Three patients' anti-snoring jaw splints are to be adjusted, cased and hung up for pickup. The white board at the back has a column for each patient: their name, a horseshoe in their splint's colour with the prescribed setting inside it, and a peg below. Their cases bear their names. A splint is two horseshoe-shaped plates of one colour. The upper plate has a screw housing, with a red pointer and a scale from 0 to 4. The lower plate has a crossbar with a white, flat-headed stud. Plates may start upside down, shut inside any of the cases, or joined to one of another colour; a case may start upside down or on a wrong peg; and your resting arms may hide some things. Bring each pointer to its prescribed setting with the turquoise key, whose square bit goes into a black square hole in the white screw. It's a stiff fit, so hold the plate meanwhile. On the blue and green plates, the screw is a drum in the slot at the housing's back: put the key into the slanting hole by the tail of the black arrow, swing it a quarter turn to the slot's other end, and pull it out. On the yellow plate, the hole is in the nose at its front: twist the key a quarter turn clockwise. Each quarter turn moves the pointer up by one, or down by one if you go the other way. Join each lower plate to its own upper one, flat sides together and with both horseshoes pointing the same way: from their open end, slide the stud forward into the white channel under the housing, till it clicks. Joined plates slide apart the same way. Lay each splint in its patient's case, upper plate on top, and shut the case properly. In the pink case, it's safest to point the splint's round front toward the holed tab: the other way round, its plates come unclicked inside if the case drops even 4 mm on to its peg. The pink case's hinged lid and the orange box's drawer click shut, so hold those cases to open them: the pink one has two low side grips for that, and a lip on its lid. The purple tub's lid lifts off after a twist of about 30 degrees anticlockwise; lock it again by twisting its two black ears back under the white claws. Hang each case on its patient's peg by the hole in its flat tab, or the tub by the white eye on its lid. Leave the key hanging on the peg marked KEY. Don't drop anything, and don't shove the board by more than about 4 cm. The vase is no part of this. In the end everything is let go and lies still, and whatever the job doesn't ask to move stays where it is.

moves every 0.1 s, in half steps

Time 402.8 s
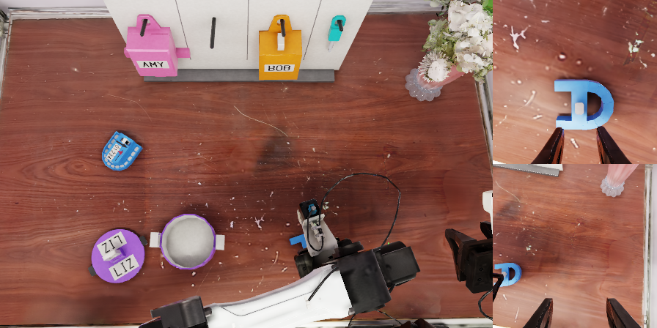C576 R588656264489578561598499519049 L535702254490597524594501533032

L499520504
L500528506500502500500
L504530509
L504522507
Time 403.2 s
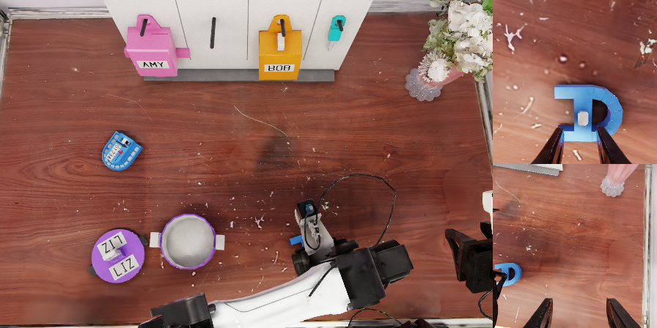C576 R588656264489578561598499519049 L534706254489597524594503533032

L506520508
L506518508
L504518507
L504514507
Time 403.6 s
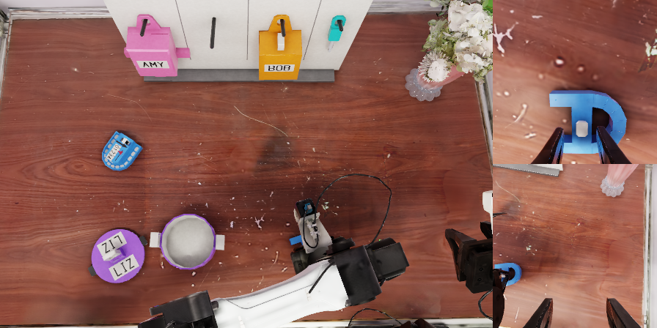C576 R588656264489578561598499519049 L534709255490597524595502532032

L502514507
L504512507
L501514504
L503512505
